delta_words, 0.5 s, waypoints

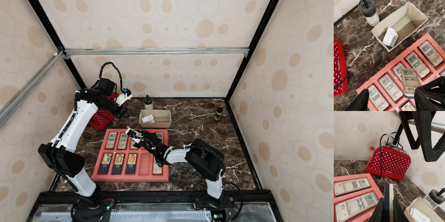R -191 696 434, -76 7 64, 57 -39 72, 14. L -231 616 505, 30 88 37, 78 0 -63, 64. Camera 885, 0 77 64, 100 0 0

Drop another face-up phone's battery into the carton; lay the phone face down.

R left 1 up 28 near 6 tipaway 45 ccw 3 tipright 33 close 14 L right 31 down 6 near 24 tipaway 0 open 1
